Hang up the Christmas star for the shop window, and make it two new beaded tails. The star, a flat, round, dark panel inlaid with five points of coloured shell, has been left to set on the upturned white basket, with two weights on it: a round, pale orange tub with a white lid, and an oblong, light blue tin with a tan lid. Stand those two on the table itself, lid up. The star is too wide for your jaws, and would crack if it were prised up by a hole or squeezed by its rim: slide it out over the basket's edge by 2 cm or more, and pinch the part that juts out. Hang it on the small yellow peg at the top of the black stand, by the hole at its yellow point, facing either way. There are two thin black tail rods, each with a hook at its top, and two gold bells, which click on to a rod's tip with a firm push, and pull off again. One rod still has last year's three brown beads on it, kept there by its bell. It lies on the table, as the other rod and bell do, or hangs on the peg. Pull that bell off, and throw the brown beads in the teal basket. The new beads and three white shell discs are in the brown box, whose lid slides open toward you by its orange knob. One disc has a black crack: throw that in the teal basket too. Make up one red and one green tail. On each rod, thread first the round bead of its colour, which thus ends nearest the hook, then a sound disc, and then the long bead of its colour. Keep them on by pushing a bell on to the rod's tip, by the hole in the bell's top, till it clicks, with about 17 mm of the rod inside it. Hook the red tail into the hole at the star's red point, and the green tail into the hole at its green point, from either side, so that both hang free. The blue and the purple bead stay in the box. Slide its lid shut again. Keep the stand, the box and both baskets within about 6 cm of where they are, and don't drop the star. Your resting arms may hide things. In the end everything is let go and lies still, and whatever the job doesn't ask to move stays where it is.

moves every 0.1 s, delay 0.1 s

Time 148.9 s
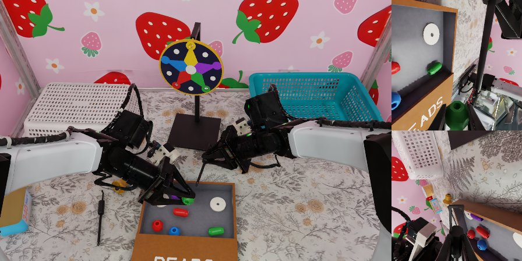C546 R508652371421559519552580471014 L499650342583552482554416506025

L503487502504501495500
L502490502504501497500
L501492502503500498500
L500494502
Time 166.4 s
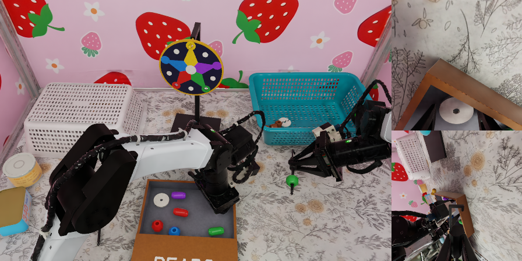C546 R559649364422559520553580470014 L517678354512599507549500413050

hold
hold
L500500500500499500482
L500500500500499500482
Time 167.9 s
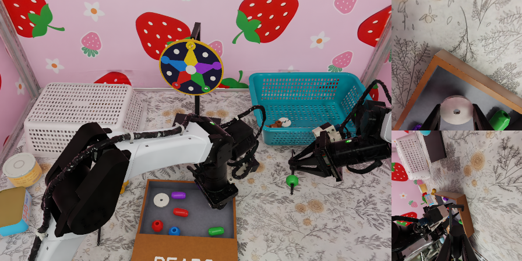C546 R559649364422559520553579470014 L515671353510599507549501413039

L489451509522514494500
L488460509524516495500
L491466511526517495500
L495466514528518494500
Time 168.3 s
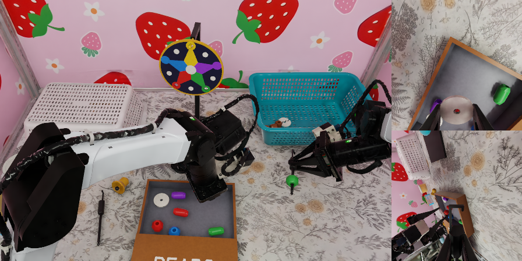C546 R559649364422559520553579470014 L509661353513597521539515409039

L498465514530517493500
L500463513531516493500
R485500502 L503464512530515493500
R470501504500499501490 L505464511530514493500
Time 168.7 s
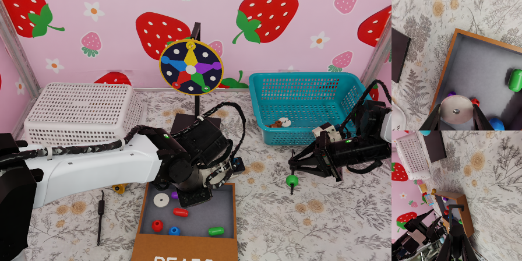C546 R559649364422559520553579470014 L503657353519590539525534409039

R467501504 L507467512525511493500
R465502503 L506468510526509493500
R466500505501503500490 L507466509527509492500
R472498506502504500490 L506469507524507492500
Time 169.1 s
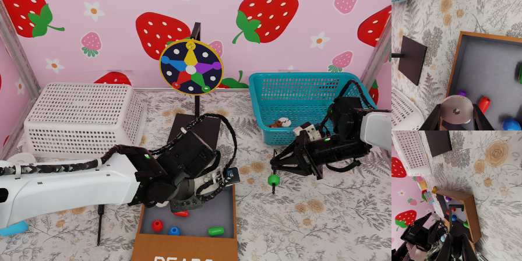C546 R547651365421559515553579471015 L501655352526581553516551415039

R469496507503504500490 L507466507525507492500
R467495510503504500490 L507463507527506491500
R473496509503504500490 L506466506524505492500
R469496509503503501490 L506465504525505491500
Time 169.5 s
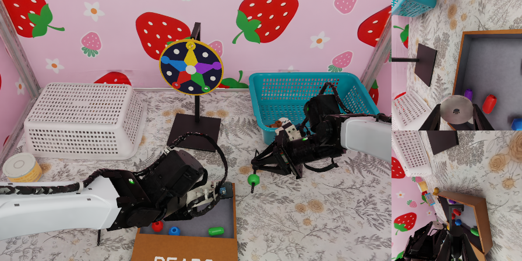C546 R536652366421560515554579470015 L499654350531570564511564424039

R468498510503504501490 L506462505528504490500
R473499509503504500490 L506465503525503491500
R468501509502504500490 L507464500526502490500
R467503511501504500490 L508463498528501489500
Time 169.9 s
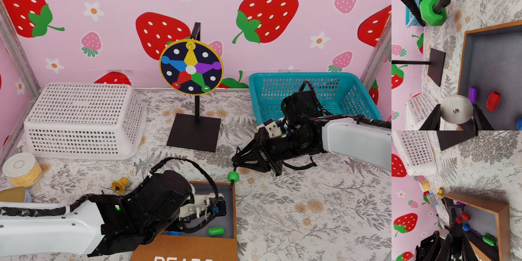C546 R525650367421559515554579472014 L497653348536558573507577436039

R472504512501504500490 L507465498525500489500
R470501514503504501490 L507466496525498489500
R472495518505504501490 L509464496524497487500
R471491519506504502490 L508469493523497487500
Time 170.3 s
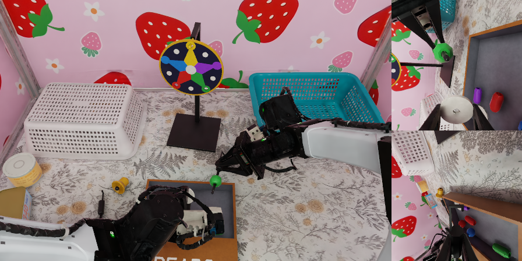C546 R515654367422561513555577468014 L497652344539542582507587451039

R478491517506503502490 L506474496518496489500
R489492515505504502490 L505475498518495489500
R497493513505504501490 L506474498518495488500
R499492512505503501490 L506478503515496489500
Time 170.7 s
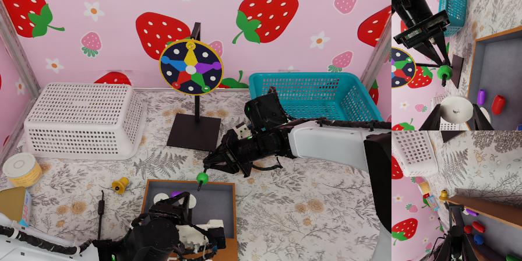C546 R509654368422561515554578468014 L498652340539529587510593465039

R499492511506502501490 L506478510512497489500
R498492511506501502490 L507474513510497488500
R498492510506501502490 L506475514507498489500
R498492509505501502490 L506478513506498491500
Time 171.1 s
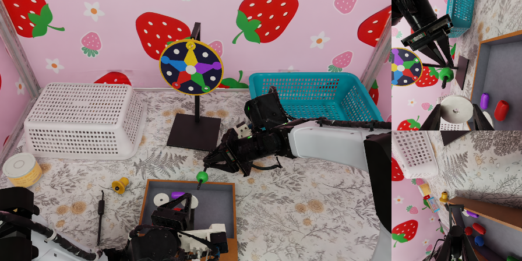C546 R509653369422561516554578468014 L499652341539521590512595473038

R499494507503501501490 L507480514505499492500
R500496504 L509483513504500493500
R500498502 L510482511504501492500
L512479508504501492500
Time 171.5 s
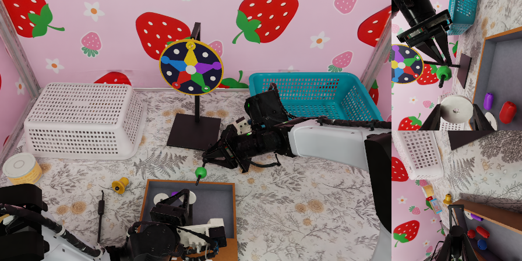C546 R508652371421559519553580471014 L498652343536520591513596474038

L513478506504501491500
L512478506504501492500
L512479505504501492500
L511480505504501492500
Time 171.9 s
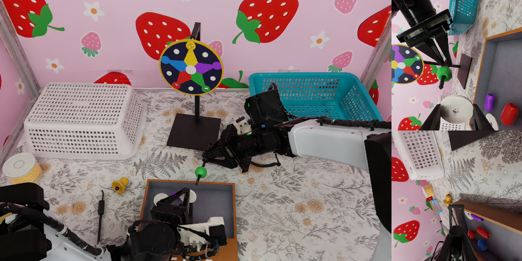C546 R508652372421559519553580471014 L498652344537519591514596474038

L509482505503501493500
L505489503502501495500
L502495502
L501498500
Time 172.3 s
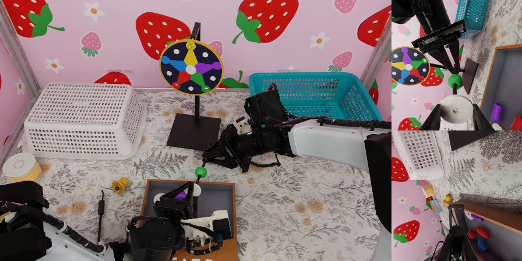C546 R508652372421559519553580471014 L501647345538514591520595477038

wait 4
R499501499
R498501499
R497501498 L500501500
R496501497
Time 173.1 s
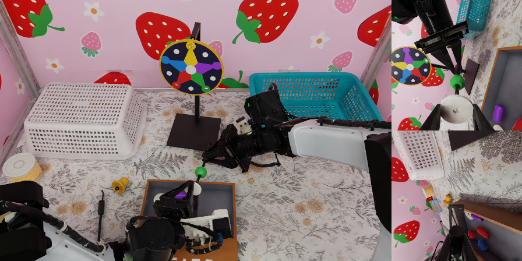C546 R508652372422559519553580470014 L501647345538513591521595477038

R496501497
R497500497
R498500498
R498500499
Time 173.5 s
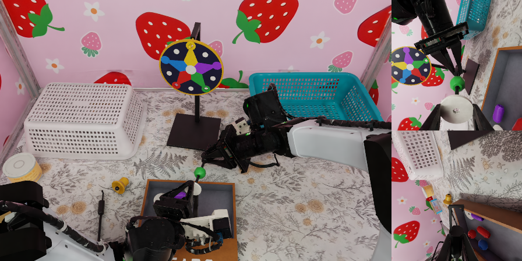C546 R508652371422559519553579470014 L501647345538513591521595477038

R498500498
hold
hold
hold
hold
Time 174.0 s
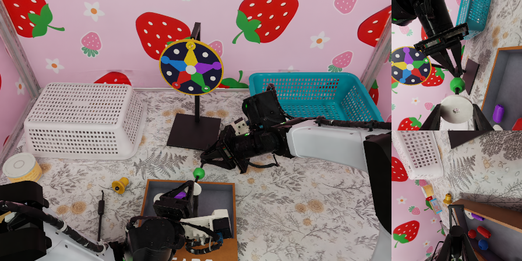C546 R507652371422559519553579470014 L501647345538513591521595477038

R501500501 L499501501
R501501501499501500490
R501501500
R502501501
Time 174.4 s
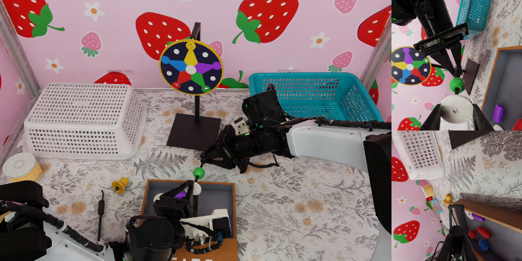C546 R507652371422559519553579470014 L501647345539513591521595477038

R501501501
R501501500
R499501499
R497500498500499500490 L500500500
R496500497
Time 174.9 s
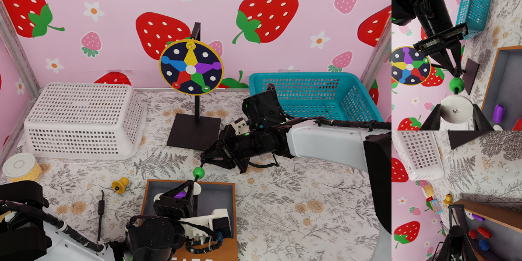C546 R507652371422559519553579469014 L501647345539514591520595477038

R495500496
R495500496 L500500500
R496500496500498500490 L499500501
R496500496 L499499502
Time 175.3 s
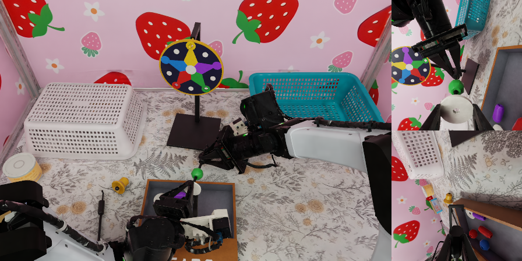C546 R506652370422559518553579470014 L501647345538514591520595477038

R496501496 L498499502500499499500
R496501496 L498499502
R496500496 L498499501
R496500496499499500490 L498499502
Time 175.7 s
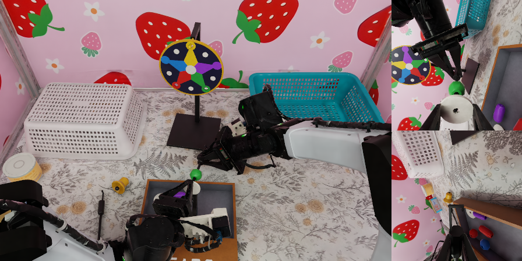C546 R505652370421559518553579470014 L500647346538514591520595477038

R496500495 L498499502500499499500
R497500496 L498499501
R498500497
R499500498
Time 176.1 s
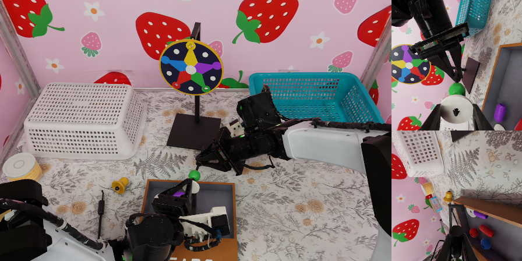C546 R504652369421559517553579470014 L500647347537514592520595477038

R499500498
hold
L501500505
L503502511
L503501510
L505500510500502499500
L505500509
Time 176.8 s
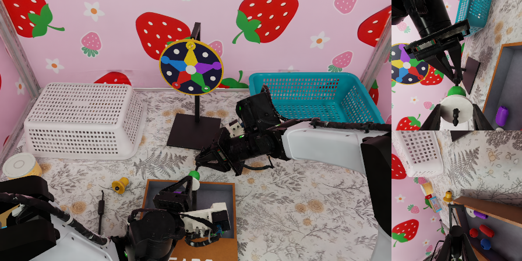C546 R504652369422560517554579470014 L500648349537514592521595477038

L505500510
L505499507
L504499506
L504499507501502500500
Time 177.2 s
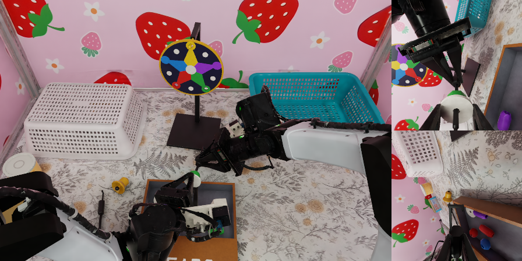C546 R504652369422560517554579470014 L501648352538515591521595476038

L504499509
L504499509
L504498506
L503498503
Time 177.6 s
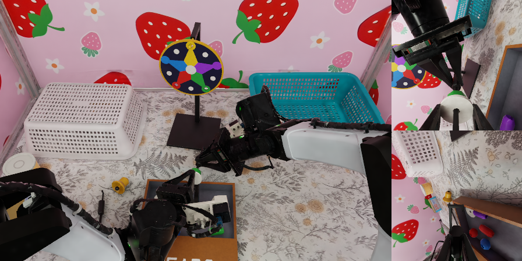C546 R504652369422560517554579470014 L501649354539515591520595475038

L502498502
L502497501
L502498501
L502497501
L502498501
L501498501
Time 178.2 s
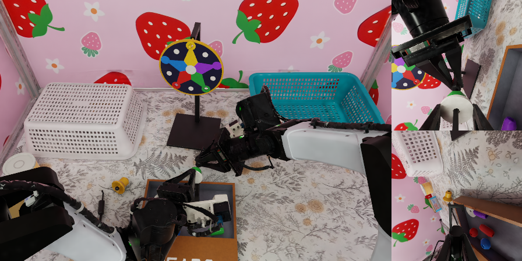C546 R504652369421560517553579470014 L502649355539515591520595476038

L501498501
L501498500
L501498500
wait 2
L501499500500501499515
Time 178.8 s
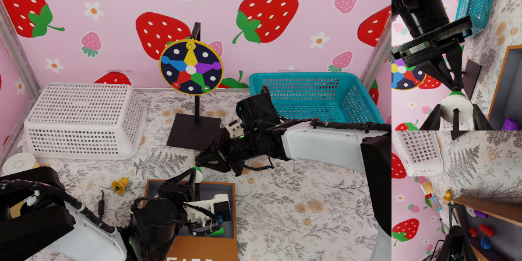C546 R504652368421559516553579470014 L502649355539515591520595476038

L501499500500501499515
L500499500500501499511
hold
hold
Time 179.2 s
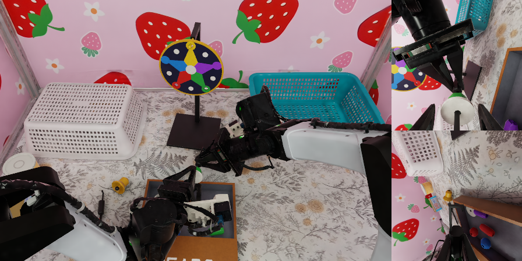C546 R504652368421559516553579470014 L502648355540514591520595476053

hold
L496499488
L494496476
L491495466
L488494462
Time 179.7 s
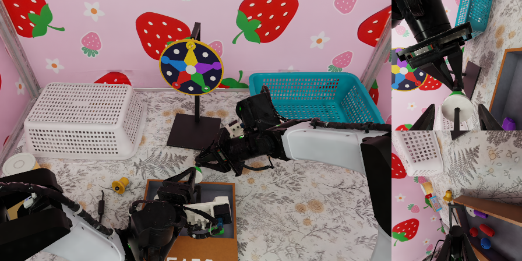C546 R504652368421559516553579470014 L502647352542513590521595476053

L485498468496497501500
L484503473493496503500
L487508480488495506500
L490515485483495509500
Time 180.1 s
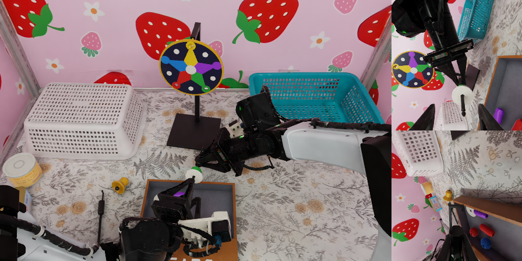C546 R504652368421559516553579470014 L502642341544513589524594475053

R515500500 L493521492480494511500
R530500500 L497520496478495511500
R536500498 L495522496480495511500
R540500497500500500490 L495523494479497512500
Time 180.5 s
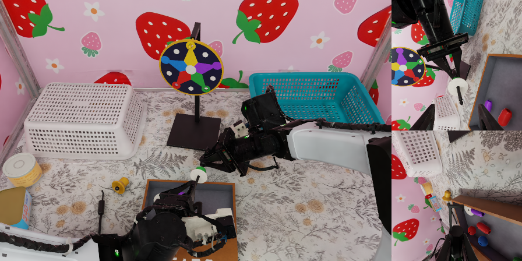C546 R509651369422560518553579469014 L503643340540528587521590461053

R539500492 L495522493478497511500
R532501490500496500490 L495518494480498510500
R535501490500496501490 L494517495479497509500
R536502489500496501490 L494521494478498511500
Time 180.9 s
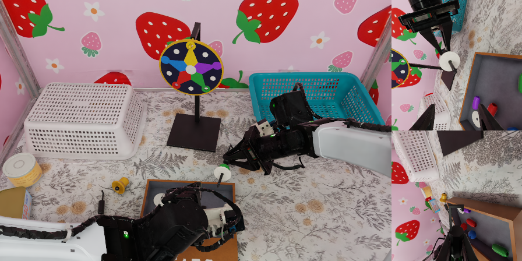C546 R522650369423560521553579468014 L505644339537545581517582446053

R532503488499496501490 L494521493480498511500
R534502488499496501490 L494521492479498511500
R535501487499495501490 L493522491478498511500
R531501487499495501490 L493519492480498510500
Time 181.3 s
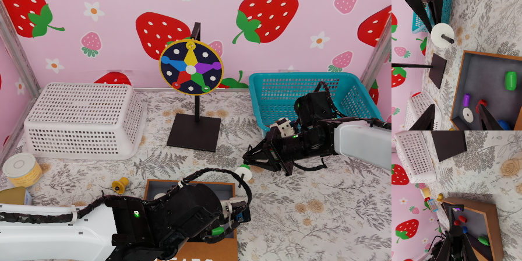C546 R534650368423560522553579469014 L507646339533560572514573433053

R534500488499495501490 L494518491479498510500
R533498488500494502490 L494518490478498511500
R529496490500495502490 L494516490480498511500
R532495493501495503490 L493516490479498511500
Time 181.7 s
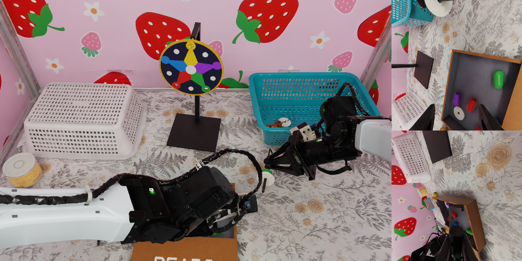C546 R547651366424561522554578468014 L509648340530574561512560421053

R533496491500495503490 L491517488478498511500
R529497492499495503490 L491516489479498511500
R516501492497495504490 L491516488477498511500
R502503492496495504490 L492516486474499512500
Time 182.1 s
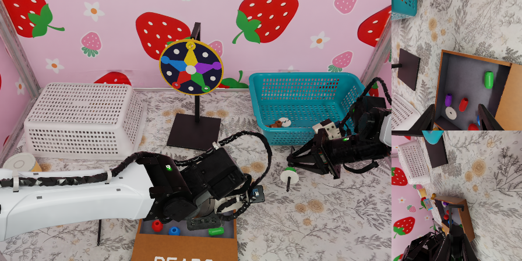C546 R560648365425561525555579471015 L511650340525584548511546412053

R494503493496495505490 L493515485472498513500
R494502496496497505490 L492516483470498513500
R495502498496498505490 L490516480469499514500
R495502499496498505490 L488516479468499514500
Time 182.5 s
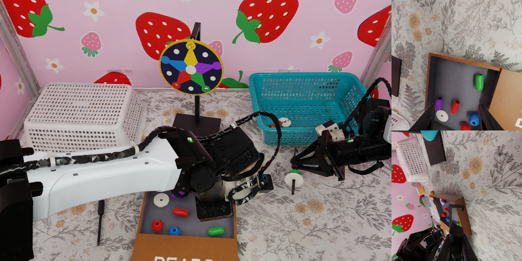C546 R560649364424561523555579472015 L515652340520594528510527404053

R496502499497498504490 L488514478468499515500
R497501500498499503490 L488513477467499515500
R498499500 L486515475469500515500
L484518474471500514500
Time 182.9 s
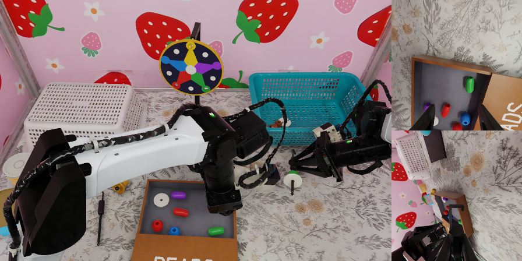C546 R559649363422559520553580471015 L519655341514599505511504401053

L480519473478501513500
L480517476484501511500
L481513479489502509500
L482513482491502508500
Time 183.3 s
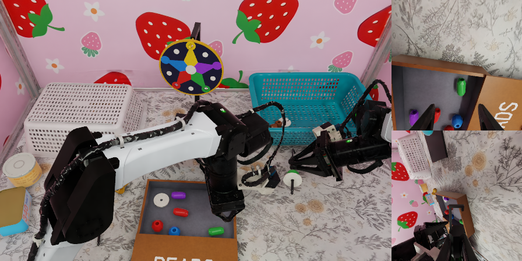C546 R559649364421559520552580471015 L519659339510599491513490401053

L482516483492502508500
L482518484492502508500
L484517485493502508500
L484513486493502508500
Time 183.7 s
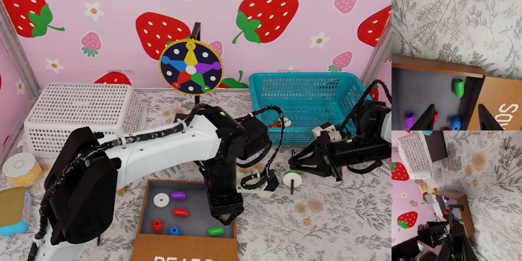C546 R559649364421559520552580471015 L518661338509599489512488401053

L484512486493502508500
L483511485493502508500
L483511485493502508500
L482511485493502508500
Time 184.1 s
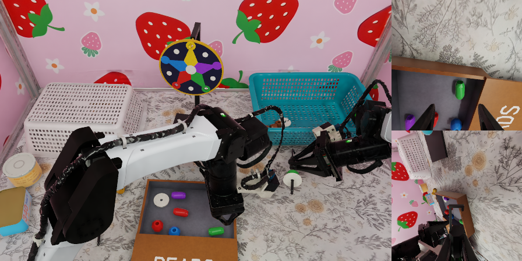C546 R559649364421559520552580471014 L519662339510599490512488401053

L482510485492502508500
L484508486493501508500
L487505490495501506500
L490503493496500505500
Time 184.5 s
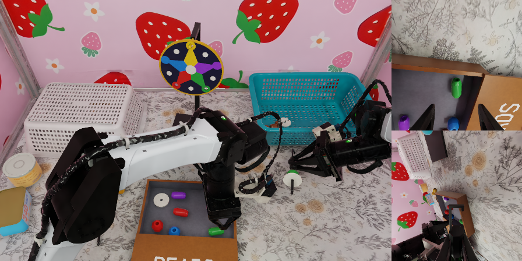C546 R559649364421559520552580471014 L516664336506599486512485402053

L494501495498500503500
L497500498
hold
hold
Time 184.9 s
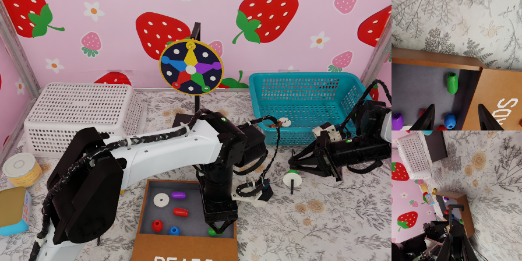C546 R559649364421559520552580470014 L514664335502599483512483402053

hold
L501506500500500500475
L501512499500499500475
L502518499500499500486
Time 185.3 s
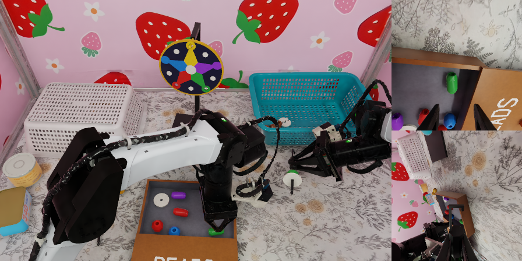C546 R559649364421559520552580470014 L514665334502598483512483402035

L504521501
L506515502
L507513503502499497500
L508511504502499497500
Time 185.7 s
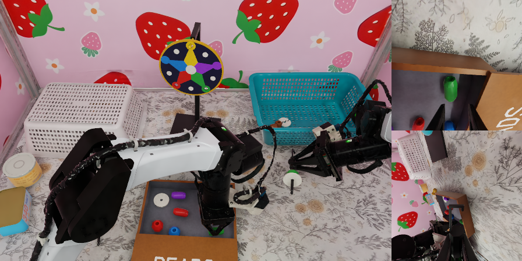C546 R559649364421558520552580470014 L513670334500598481512482402029

L507510503502499497500
L507510503502499497500
L506511502
L507509503
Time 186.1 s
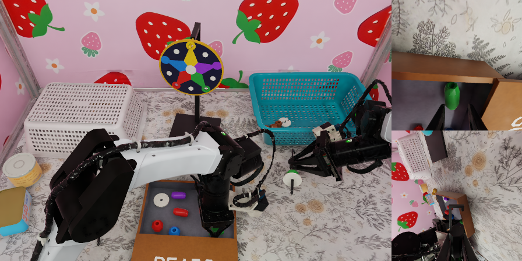C546 R559649364421558520552580470014 L513673334500598482512482402029

L507509503
L507510503
L506508502
L506505502
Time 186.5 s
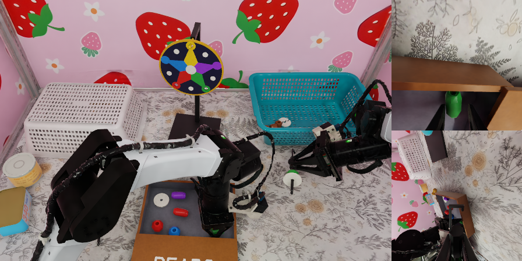C546 R559649364421559520552580470014 L513676334501598482512482402029

L505503502
L505502502
L505502502
L505501502
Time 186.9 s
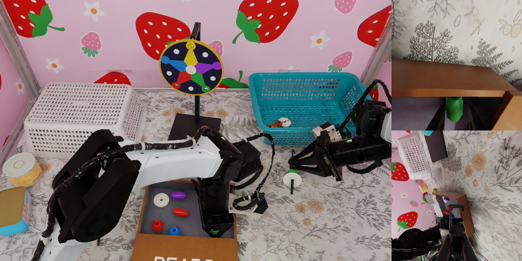C546 R559649364421559520552580470014 L513676334501598482512482402029

L504501501
L503501501
L502501500
hold
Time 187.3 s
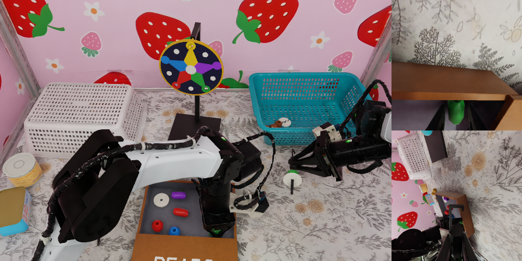C546 R559649364421559520552580470014 L514676335503599483512483402029

hold
hold
hold
L500500499500501500482
L500500500500501500482
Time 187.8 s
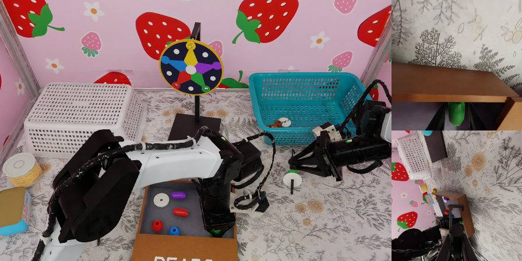C546 R559649364421559520552580470014 L514677335503599483513483402025

L499500500500501500490
L499500500500500500493
L500500499500500500493
L500500499500500500493
L499485500
L499470500
L499465499
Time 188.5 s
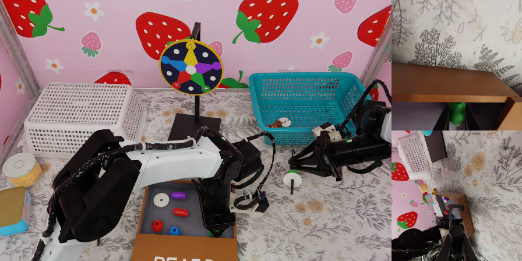C546 R559649364421559520552580470014 L514676334502599483513483402018

L500455501499498499490
L498450501498496497490
L495452500495490494504
L492457499492485492500
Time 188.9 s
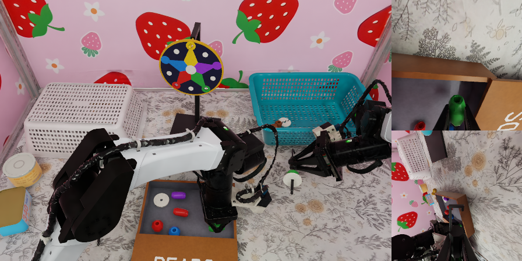C546 R559649364421559520552580470014 L514669334502598480514480403018

L490462500489481490490
L490468499487479489490
L490473496485479490504
L492475495485479489500
